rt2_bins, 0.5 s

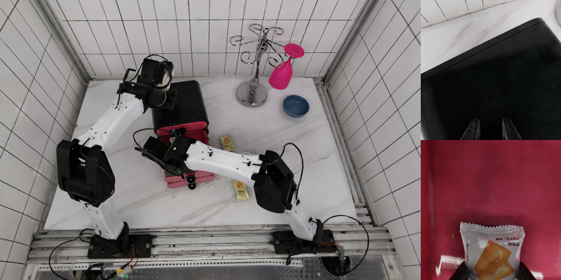R 248 103 99, 36 2 -93, 18 -98 5, 42. L 469 149 201, 60 -19 -78, -31 -95 0, 22. Camera -109 22 884, 50 -2 -86, -3 -100 1

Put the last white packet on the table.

0 155 32 146 128 128 129 144 128 128 128 128 128 128 195
